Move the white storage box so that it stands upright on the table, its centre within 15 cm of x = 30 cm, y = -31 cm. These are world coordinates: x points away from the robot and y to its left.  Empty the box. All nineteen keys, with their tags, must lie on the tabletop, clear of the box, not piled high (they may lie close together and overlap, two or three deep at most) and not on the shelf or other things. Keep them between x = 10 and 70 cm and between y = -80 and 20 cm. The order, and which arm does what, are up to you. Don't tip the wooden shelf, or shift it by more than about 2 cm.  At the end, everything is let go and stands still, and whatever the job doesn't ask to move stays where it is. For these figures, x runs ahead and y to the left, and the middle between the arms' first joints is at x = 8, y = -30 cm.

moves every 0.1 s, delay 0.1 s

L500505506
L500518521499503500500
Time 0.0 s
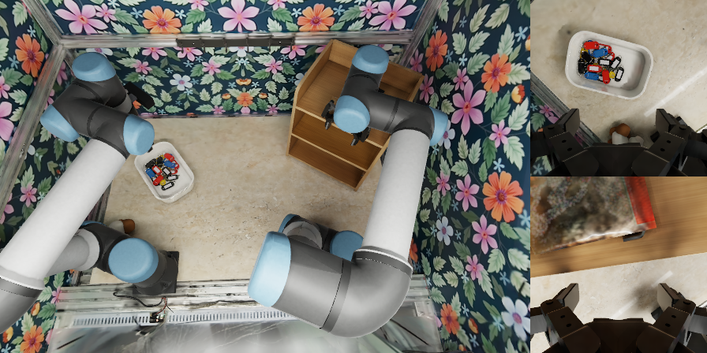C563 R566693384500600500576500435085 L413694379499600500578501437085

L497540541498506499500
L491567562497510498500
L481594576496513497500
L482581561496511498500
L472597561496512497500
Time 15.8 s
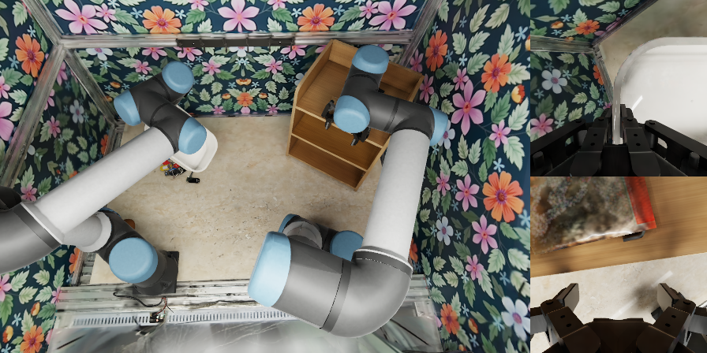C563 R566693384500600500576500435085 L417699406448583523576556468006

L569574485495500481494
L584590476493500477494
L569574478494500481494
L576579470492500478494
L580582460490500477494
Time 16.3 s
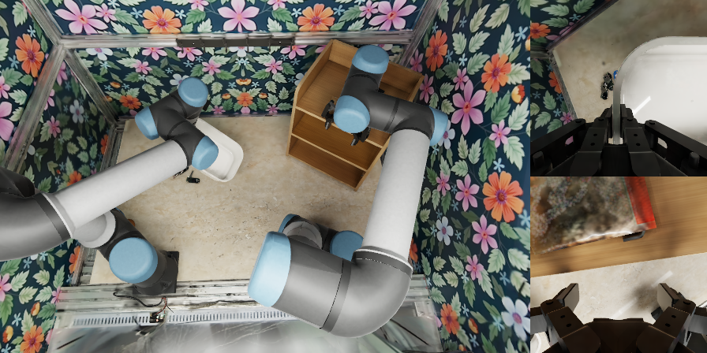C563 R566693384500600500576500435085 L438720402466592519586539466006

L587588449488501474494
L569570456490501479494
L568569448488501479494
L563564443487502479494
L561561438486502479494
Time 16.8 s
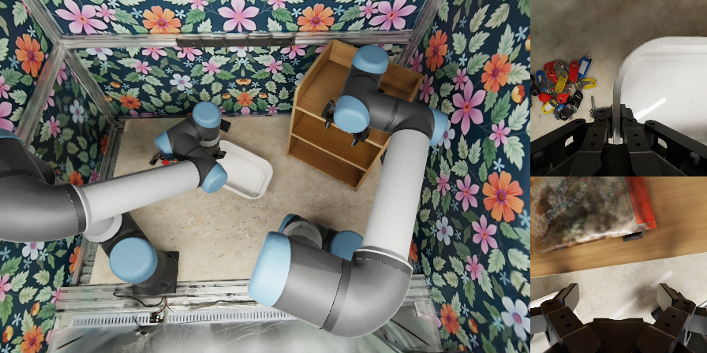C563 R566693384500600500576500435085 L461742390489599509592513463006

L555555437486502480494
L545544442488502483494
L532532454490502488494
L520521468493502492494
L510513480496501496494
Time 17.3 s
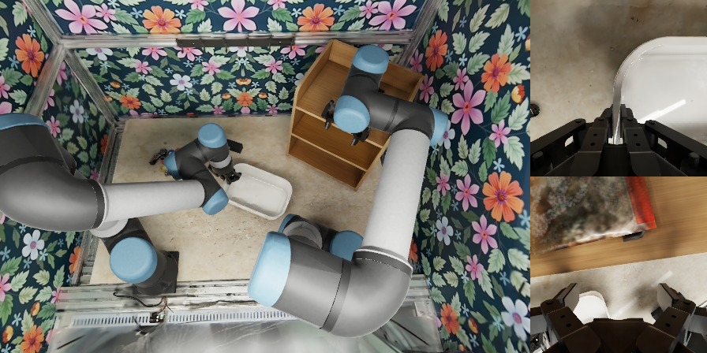C563 R566693384500600500576500435085 L476756374508600498592492461006

L505508489497501498494
L501505493
L500504496
L499503497
L499502498
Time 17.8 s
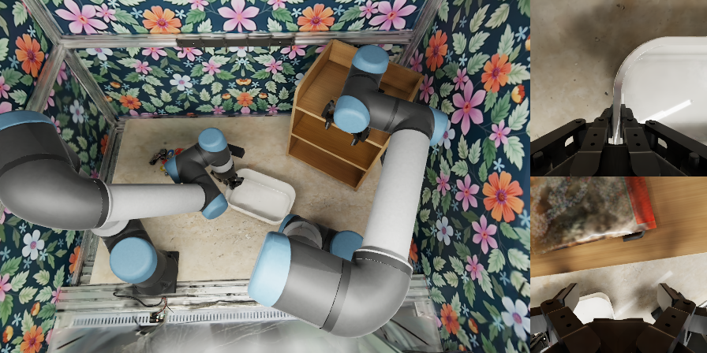C563 R566693384500600500576500435085 L477757372510599496591489461006

L499502498
hold
hold
hold
hold
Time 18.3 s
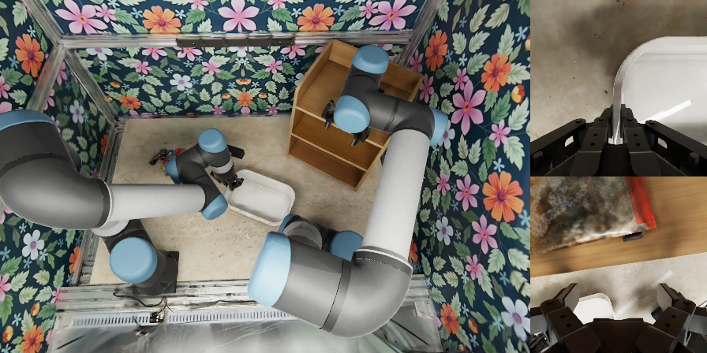C563 R566693384500600500576500435085 L477758371510599495591489461006

hold
L501505501
L501511502
L501511502501500500494
L500513501
L500513501
L500510501501499500522
L500507501501499500522
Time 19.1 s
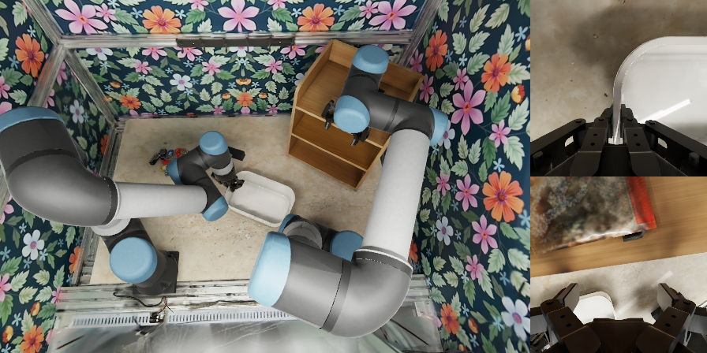C563 R566693384500600500576500435085 L477761371510599496591489460006

L500504501501499500522
L499502501500500500522
L499501500500500500517
hold
hold
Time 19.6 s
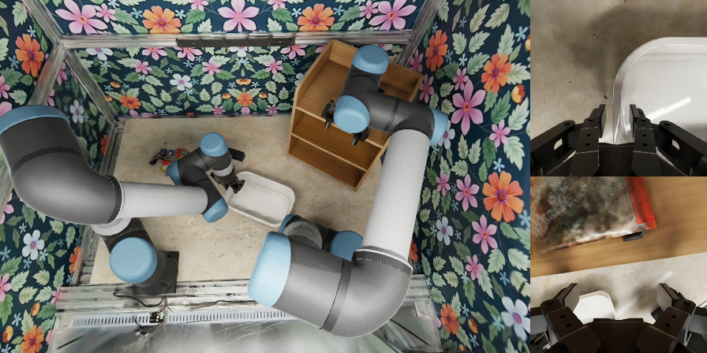C563 R566693384500600500576500435085 L477762371510599496591489461028

hold
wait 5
L500492500500500500512
L500484500500500500512
L500472500500500500522
L501463500500500500522
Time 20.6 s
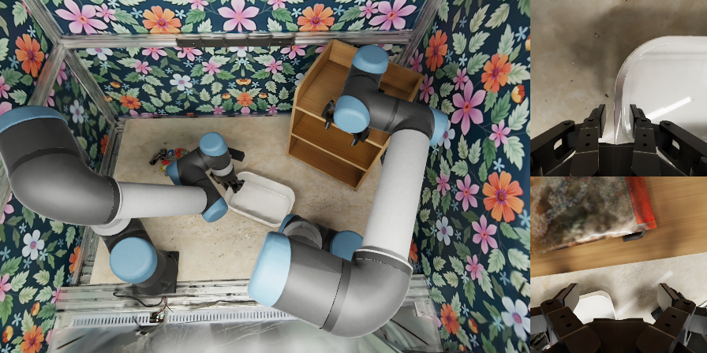C563 R566693384500600500576500435085 L477760371510599496591489461035

L492448504500500500540
L483436509500500500540
L471429514500500500539
L461426518501500500536
L453426521501500500526
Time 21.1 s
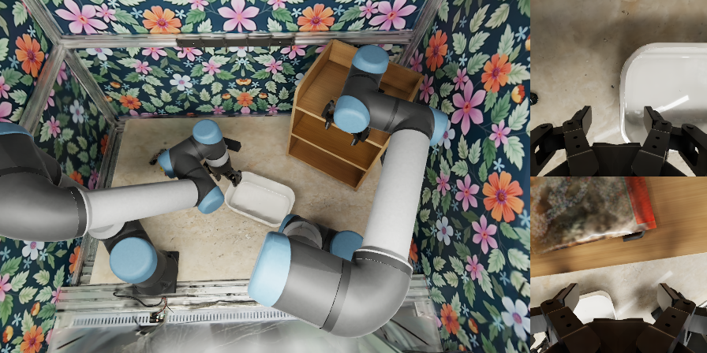C563 R566693384500600500576500435085 L472744374510599496591489461074

L448428523501500500511
L458445518
L456447519
L453447520
L447444523
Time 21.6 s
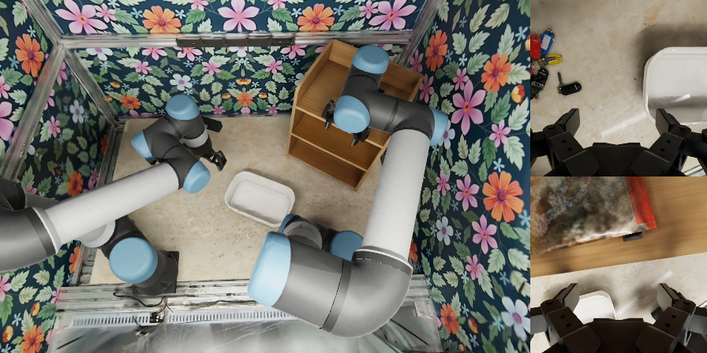C563 R566693384500600500576500435085 L458726379509599496591490461085

L442441526
L454454520
L468467514
L482480508
L491489504
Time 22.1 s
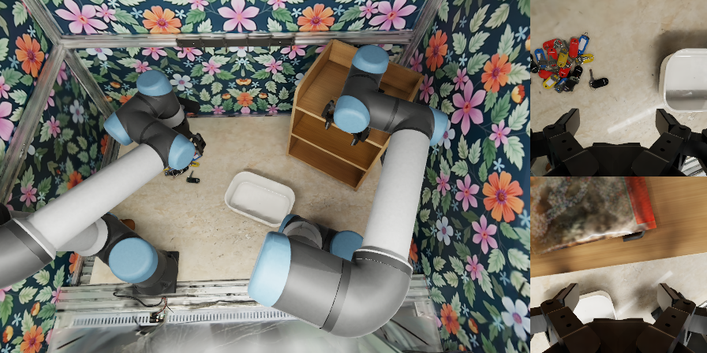C563 R566693384500600500576500435085 L444713385509599496591490461085

L496494502
L499496501
L500497500
hold
hold
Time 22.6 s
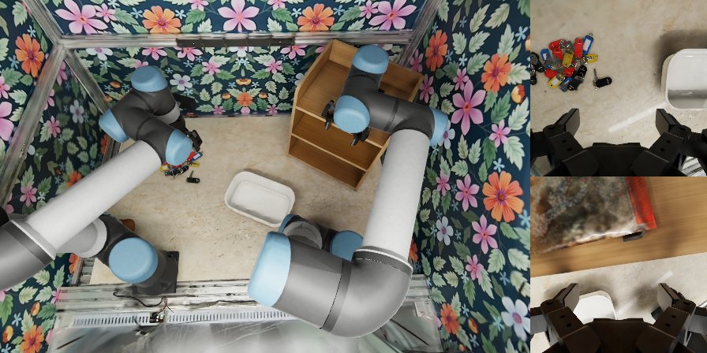C563 R566693384500600500576500435085 L443711385510599496591490461085

hold
hold
hold
hold
hold
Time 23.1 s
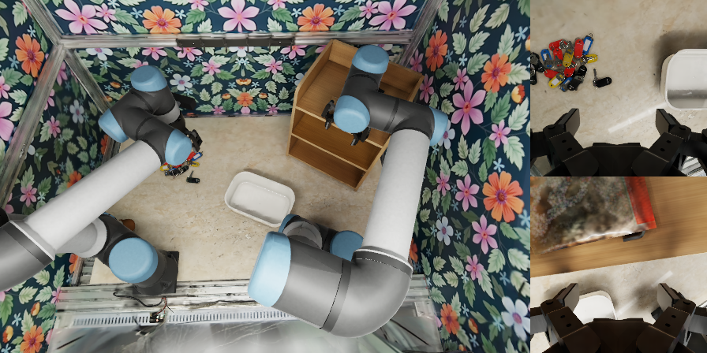C563 R566693384500600500576500435085 L443711385510599497591490461085

hold
hold
hold
hold
hold
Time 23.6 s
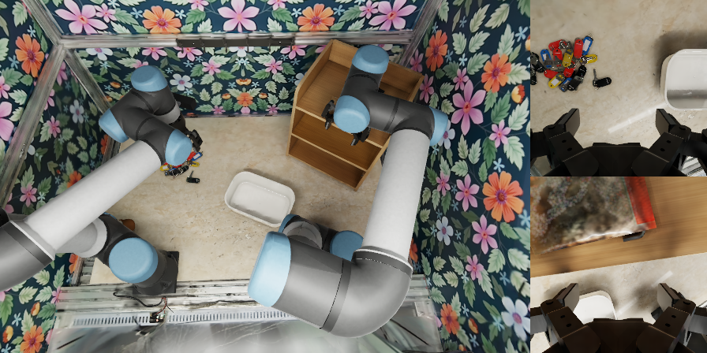C563 R566693384500600500576500435085 L443711385510599497591490461085

hold
hold
hold
hold
hold
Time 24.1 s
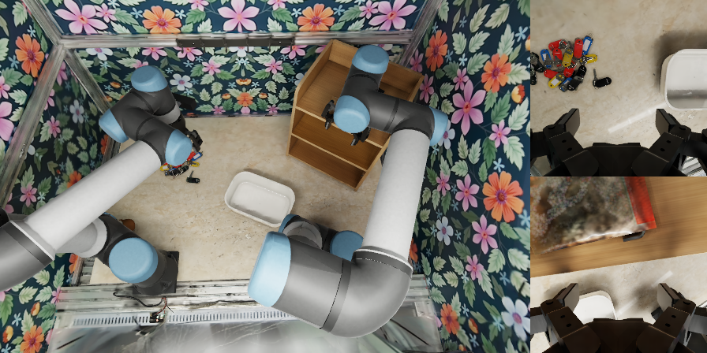C563 R566693384500600500576500435085 L443711385510599497591490461085

done
